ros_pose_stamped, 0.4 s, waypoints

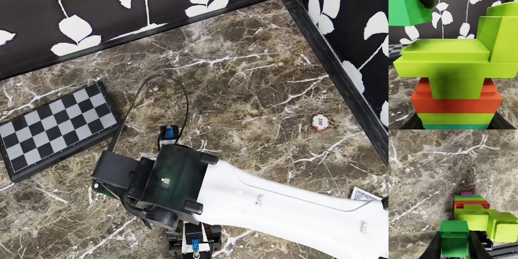R 256 -26 162, 18 -3 -98, -29 -96 -3, 31. L 245 -56 53, 96 -26 -11, -26 -96 1, 63. Camera 132 -15 763, 36 -14 -92, -35 -94 0
right_pose: {position: {x: 0.2563, y: -0.0260, z: 0.1619}, orientation: {x: -0.985, y: 0.146, z: -0.091, w: 0.001}}
right_gripper: {position: 0.0306}
left_pose: {position: {x: 0.2451, y: -0.0564, z: 0.0534}, orientation: {x: 0.740, y: -0.096, z: 0.659, w: 0.093}}
left_gripper: {position: 0.0628}

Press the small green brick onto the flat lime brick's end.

right_pose: {position: {x: 0.2592, y: -0.0273, z: 0.1535}, orientation: {x: -0.986, y: 0.138, z: -0.091, w: -0.006}}
right_gripper: {position: 0.0000}
left_pose: {position: {x: 0.2453, y: -0.0562, z: 0.0536}, orientation: {x: 0.739, y: -0.095, z: 0.660, w: 0.094}}
left_gripper: {position: 0.0215}
